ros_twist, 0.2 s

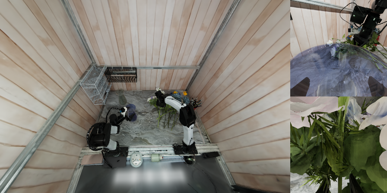R 432 -133 88, 33 -8 -94, -21 -98 1, 30. L 319 183 168, 66 -76 0, -75 -66 1, 94. Camera -110 63 897, 64 -2 -77, -3 -100 1

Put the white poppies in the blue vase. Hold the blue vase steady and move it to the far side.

right_twist: {linear: {x: 0.001, y: -0.001, z: -0.002}, angular: {x: 0.00, y: 0.00, z: 0.00}}
right_gripper: {position: 0.030}
left_twist: {linear: {x: 0.000, y: -0.003, z: 0.002}, angular: {x: 0.00, y: 0.00, z: 0.00}}
left_gripper: {position: 0.094}
